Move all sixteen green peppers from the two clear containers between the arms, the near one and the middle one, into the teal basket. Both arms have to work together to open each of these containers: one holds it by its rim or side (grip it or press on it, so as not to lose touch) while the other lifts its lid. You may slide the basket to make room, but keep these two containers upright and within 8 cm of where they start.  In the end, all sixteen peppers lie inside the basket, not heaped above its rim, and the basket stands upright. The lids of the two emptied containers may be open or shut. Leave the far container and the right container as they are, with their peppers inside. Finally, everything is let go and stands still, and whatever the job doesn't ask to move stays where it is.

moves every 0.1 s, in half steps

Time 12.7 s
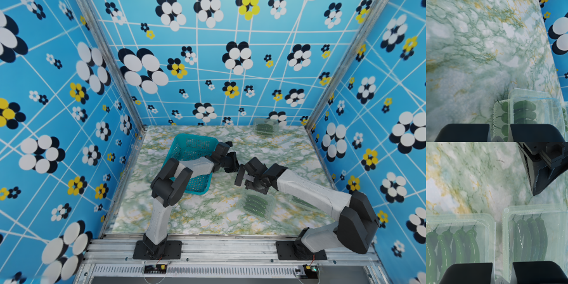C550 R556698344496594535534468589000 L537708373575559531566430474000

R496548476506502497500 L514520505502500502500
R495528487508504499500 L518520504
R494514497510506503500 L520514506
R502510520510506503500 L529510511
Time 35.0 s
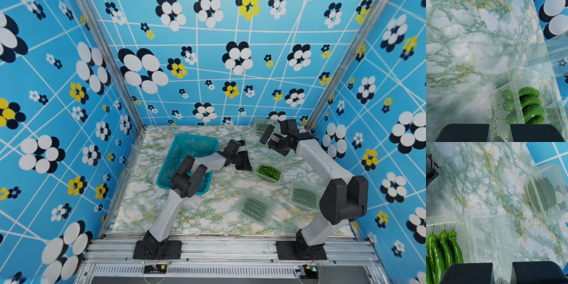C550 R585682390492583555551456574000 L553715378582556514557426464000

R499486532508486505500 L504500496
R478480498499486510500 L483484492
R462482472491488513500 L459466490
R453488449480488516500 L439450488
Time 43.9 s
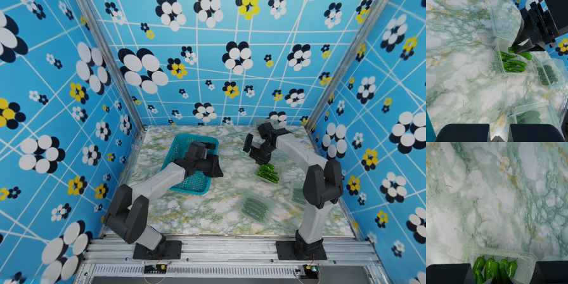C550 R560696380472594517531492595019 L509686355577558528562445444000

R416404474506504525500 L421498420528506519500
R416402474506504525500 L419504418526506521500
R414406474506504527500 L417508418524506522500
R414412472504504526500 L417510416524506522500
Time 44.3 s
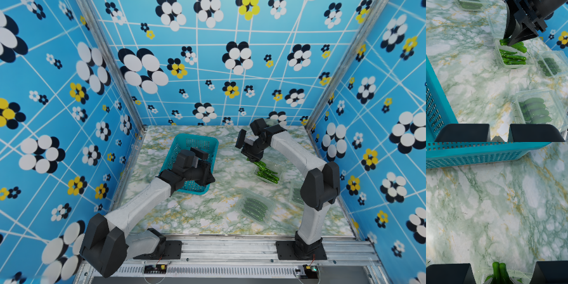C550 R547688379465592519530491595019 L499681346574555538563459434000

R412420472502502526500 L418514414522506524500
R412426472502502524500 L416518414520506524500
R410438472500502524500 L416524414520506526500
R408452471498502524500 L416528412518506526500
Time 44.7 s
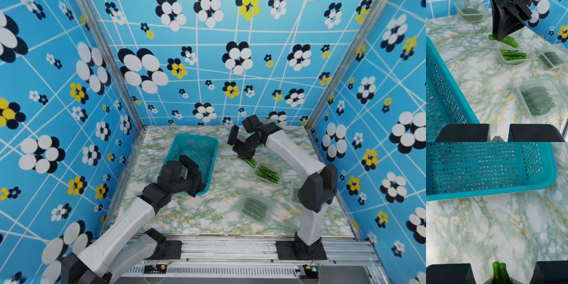C550 R532679376456587521529491595019 L488675335572551547565477427000

R408462475496502524500 L416532412517506528500
R405466481498502524500 L416534412516506528500
R401464487500502524500 L416538414515506530500
R396462490504502526500 L418542414513506529500
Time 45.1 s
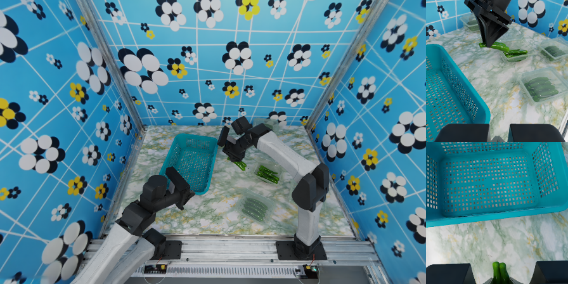C550 R519679373451585518527495596019 L477671325569546555565493424000

R394460492505502529500 L438550434504506526500
R394458492505502529500 L460558454494504524500
R394458496505502531500 L476560474486504521500
R394456496505502531500 L484552478489502515500
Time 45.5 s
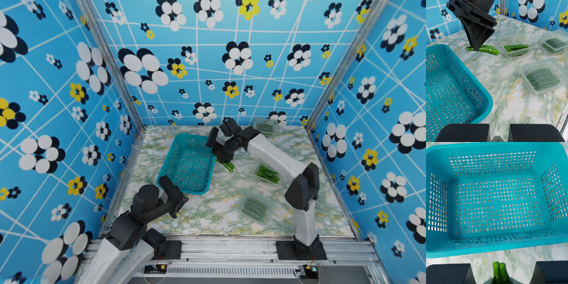C550 R505678371445581518527496596019 L473671320567547557565500424000

R394456494505502531500 L488546481491504513500
R394454494505500531500 L488544483491504511500
R392454494505500531500 L489538485491504509500
R392452494503500530500 L493522489495502506500
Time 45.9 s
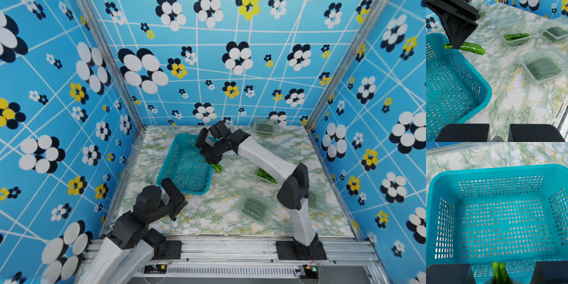C550 R491678370438576519525497597019 L471677318565553554564500423000

R394454492503500530500 L499506494
R394456490503500530500
R401472489502500526500
R407486489502500524500
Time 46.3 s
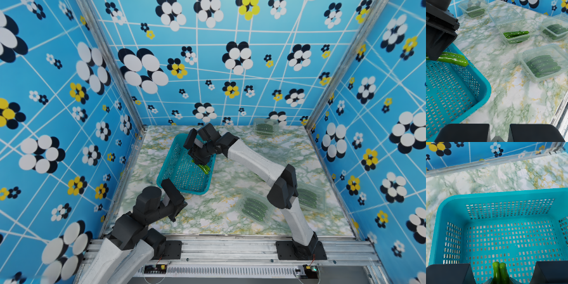C550 R476678369432571519524498597019 L471677318565554554564500423000

R428512493499500512500
R448532497496502502500
R468544503497504494500
R486554501495506489500
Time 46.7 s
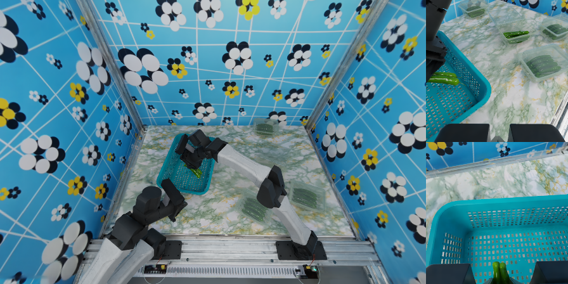C550 R467688369432572516522499597019 L471677318565554554564500423000

R500560496495506486500
R503554494496504484500
R503534494497504488500
R503528494497504490500
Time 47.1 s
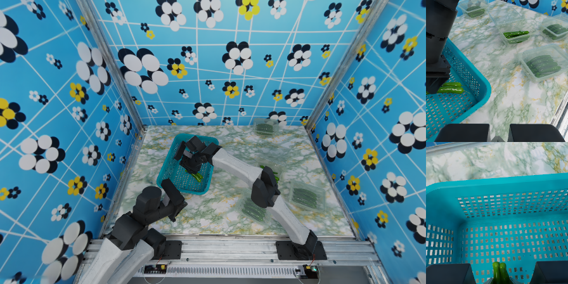C550 R467699369438577515523500597019 L471677318565554554564500423000

R505518492499502492500
R500510496499502494500
R500506496
R500504496500502496500
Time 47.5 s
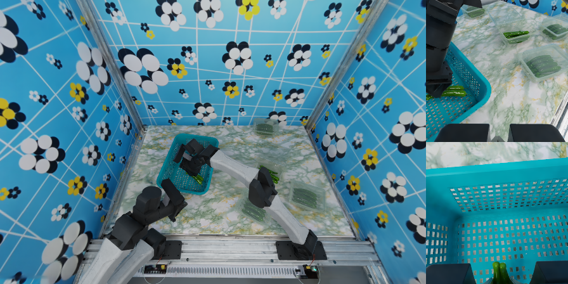C550 R467706369442580514524501597019 L471677318565554554564500423000

R503502494
R501504492500500496500
R501508492
R501514492499500494500
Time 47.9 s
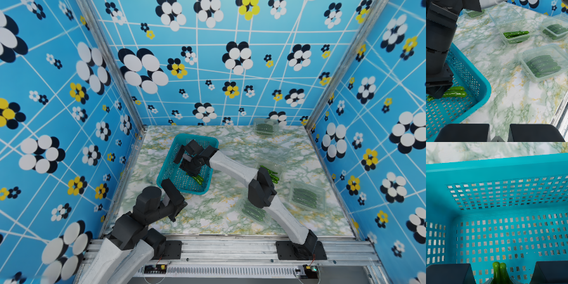C550 R468707369443581514524500597019 L471677318565554554564500423000

R501512494
R501504494
R501492494
R501490494
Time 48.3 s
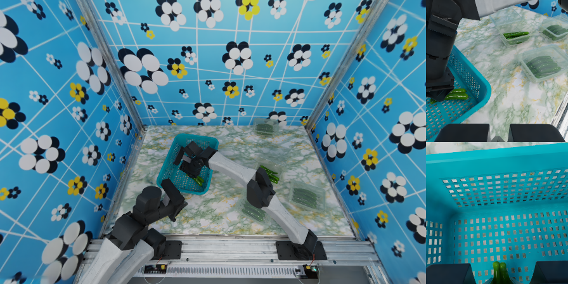C550 R468710369444582514524500597019 L471677318565553554564501423000

R501490494500500498526
R501490494500500498526
R501488494500500498517
R500488496
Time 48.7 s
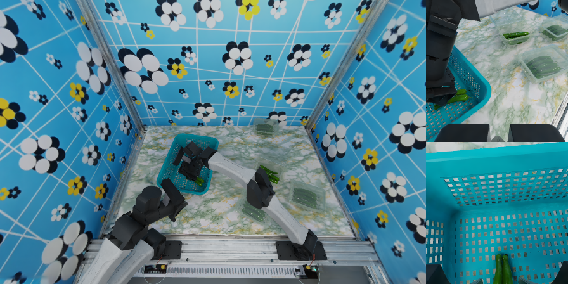C550 R468710368445583514524500597046 L471677318565553554564501423000

R500490500
R500492502
R500496502
hold
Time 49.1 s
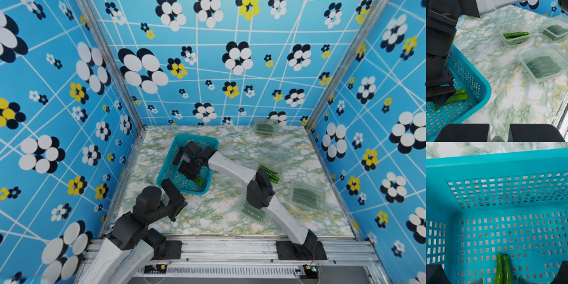C550 R467708368445582514524500597045 L471677318565553554564501423000

R502504500
R502504500
R502504500
R502504500
R502504500
R502504500
R502504500
R502504500
R502504500
R502504500
R502504500
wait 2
R498470502503500506500 L500500498
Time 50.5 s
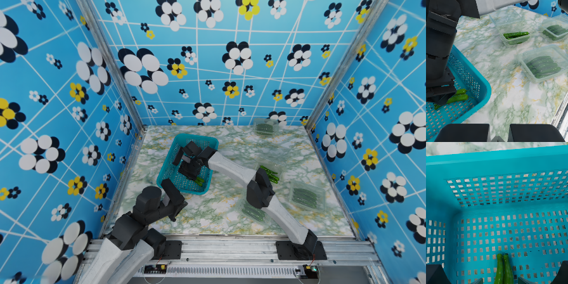C550 R468709368446583513524500597045 L471677318565553554564501423000

R494438503507500511500 L498502498
R491428505509500513500
R500392504510500519500
R512366503510500523500
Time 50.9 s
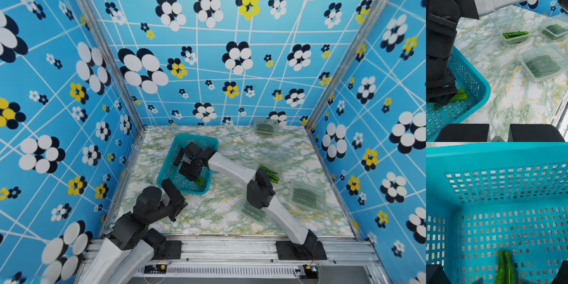C550 R469710367447584512524501597045 L471677318565553554563501423000

R516350503510500525500
R503358510512500527509
R517366514510500525509
R537384510506500521506
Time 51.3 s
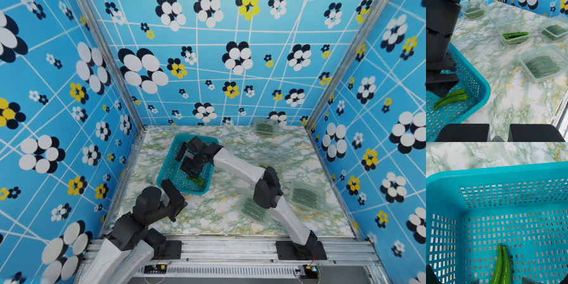C550 R472698367443581515525500597055 L471677318566553554563501423000

R559400512503502514500
R569402516505502513500
R574410521505502511500
R581422516505502509500
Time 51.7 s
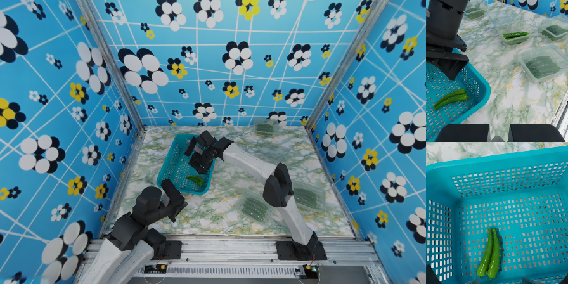C550 R484693369444581516529502596055 L471677318566553554563501423000

R583432512505500507500
R583440510504500504500
R581440514506498505500
R581440514506498505500
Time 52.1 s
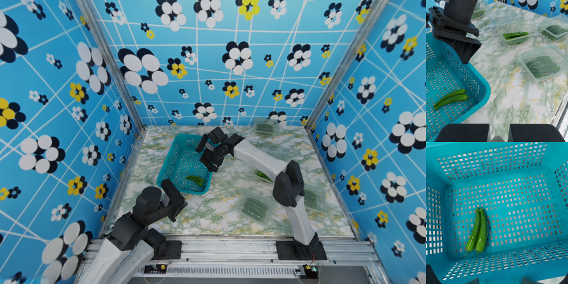C550 R497692372448584516533502594055 L471677318566553554563501423000

R586442508504498502500
R588442506504498502500
R588444504504498502500
R588446504504498502500
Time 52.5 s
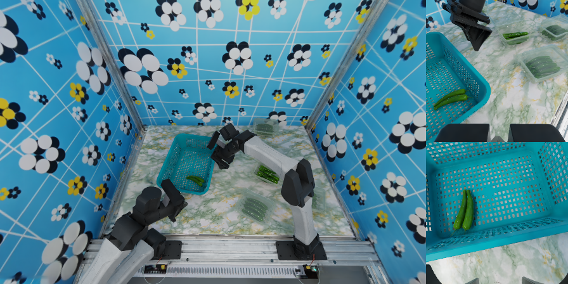C550 R511691375451586517536502593055 L471677318566553554563501423000

R586448504504498502500
R586450504504498502500
R586452502504498500500
R586452502504498500500
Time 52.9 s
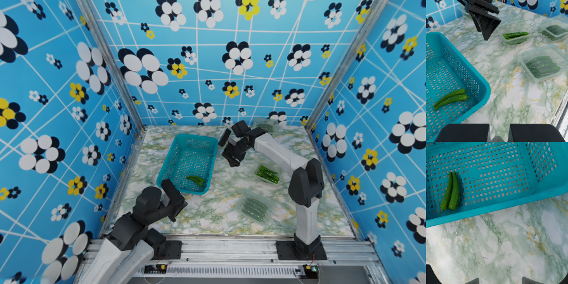C550 R525690378455587517539502592055 L471677318566553554563501423000

R586452502504498500500
R586452500504498500500
R586454500504498500500
R587456498502498500500
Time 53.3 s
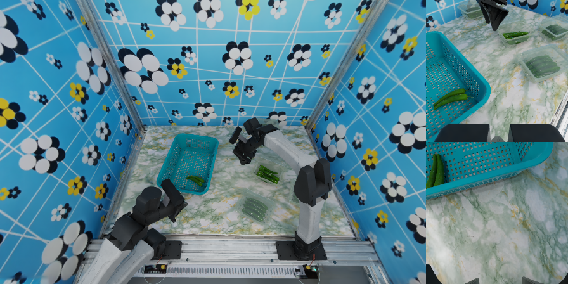C550 R539690380458589517542502591055 L471677317565553554563501423000

R587460496502498498500
R585464492502498498500
R584470486504498498500
R584474484504498498500
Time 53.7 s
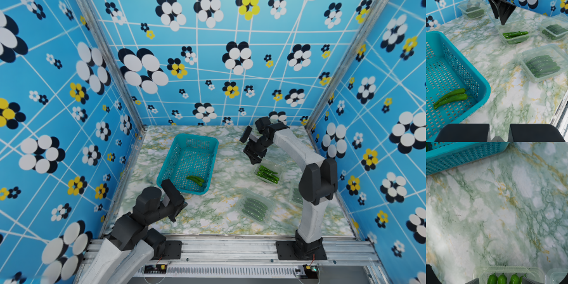C550 R553691381463591515544503590055 L471677317565553554563501423000

R582480480506500499500
R578486481506500499500
R551478487508498501500
R543478494512496499500
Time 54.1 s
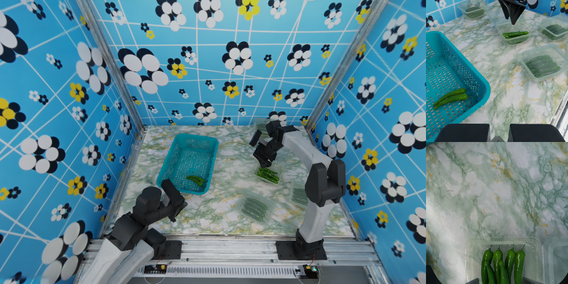C550 R564695377466593512547506588055 L471677317565553554563501423000

R537478493514496499500
R541484490514498499500
R532474505516500499500
R529470515520500500500
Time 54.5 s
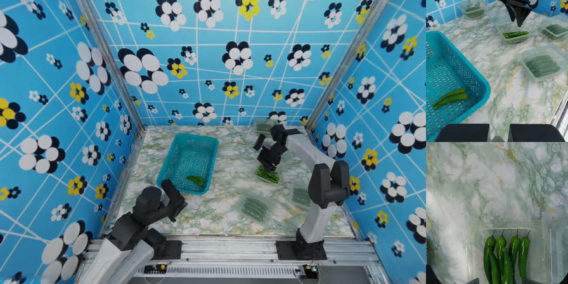C550 R570698373467594509547508588055 L471677317565553554563501423000

R524470518522498500500
R525472514520500500500
R525472514520500500500
R522470518520500500500
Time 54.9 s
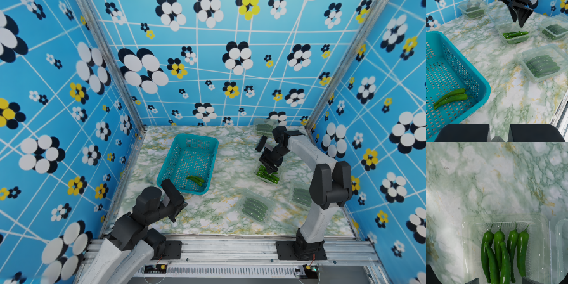C550 R573700372468594509548508588055 L471677317565553554563501423000

R520470518520500500500
R520468518520500500500
R521468516520500500500
R516466518520498500500
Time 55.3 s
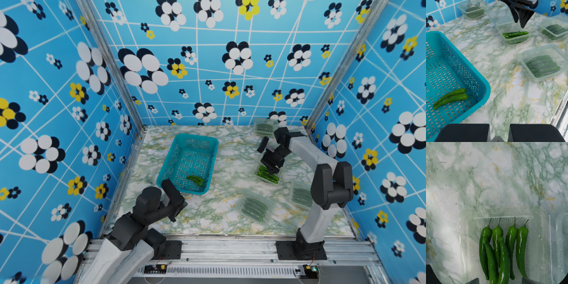C550 R575701371468594509548508587055 L471677317565553554563501423000

R512464519520498500500
R508462523522498500500
R508462521520498502500
R506462521520500502500
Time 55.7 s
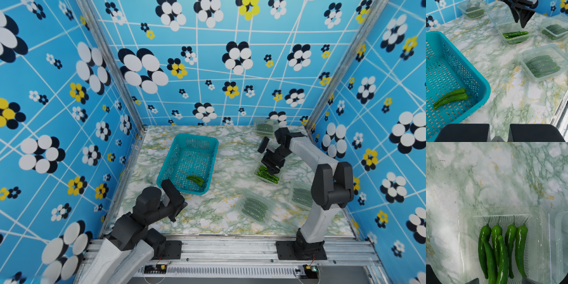C550 R576701371469594510548507588055 L471677317565553554563501423000

R506462521520500502500
R504466518518500502500
R503478512512498501500
R501494506
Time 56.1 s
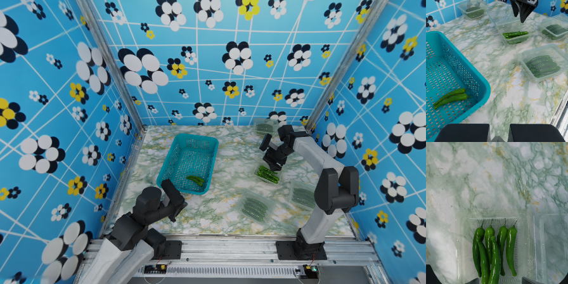C550 R576696374468593518547499588055 L471677317565553554563501423000

R500504500
R500506498
R500506498
R500506498
R498506498
R498506498
R498506498
R498504498
R498504498
R498504498
R505510490494510497495
R512516483493518493495
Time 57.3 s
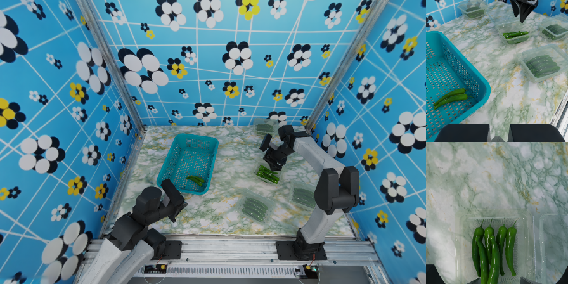C550 R577696374468593518547499588051 L471677317565553554563501423000

R518522476491526491490
R520520476491532489490
R515520487497526492490
R510520499503518494490
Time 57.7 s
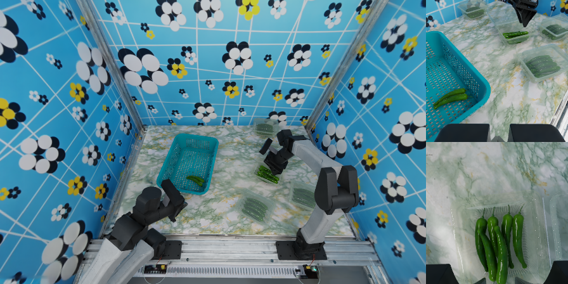C550 R579702369474595514556504583033 L471677317565553554563501423000

R505510507506512497490
R503498510506508497494
R501490512508508499500
R501488510506506499500
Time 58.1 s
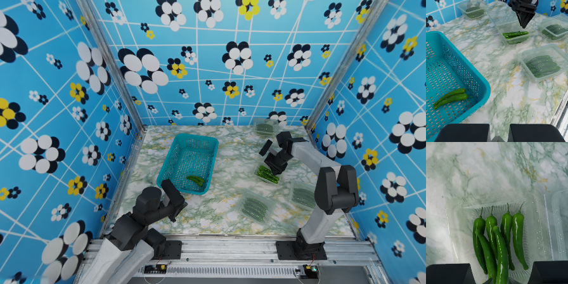C550 R579704369474596515557503582020 L471677317565553554563501423000

R501488508506506499500
R501488506504506498500
R500506504504504498500
R500524504
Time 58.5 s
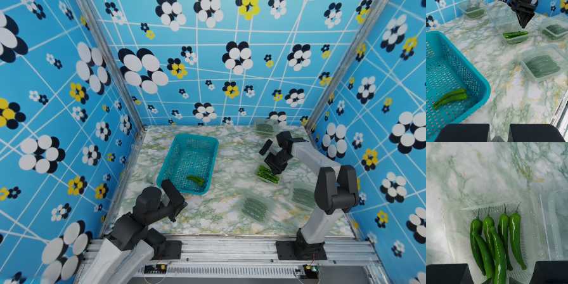C550 R580704369475596516559502581021 L471677317565553554563501423000

R498524502
R498528502
R497528506
R497532506
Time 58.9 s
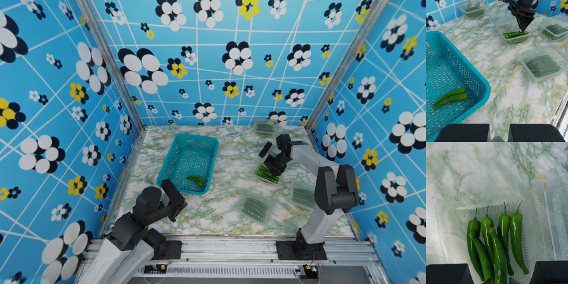C550 R580709369475595517559501580021 L471677317565553554563501423000

R498532504
R498526504
R498528504
R498532500
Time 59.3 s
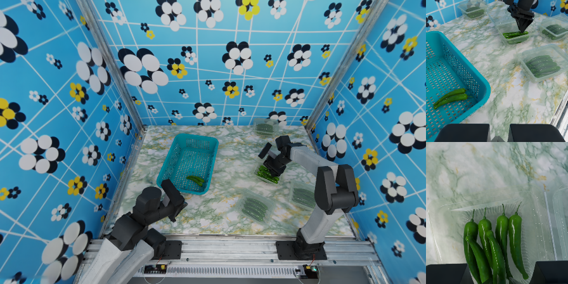C550 R580711370475595519559499580021 L471677317565553554563501423000

R498534498
R498536496
R498536496
R499532494494500499500
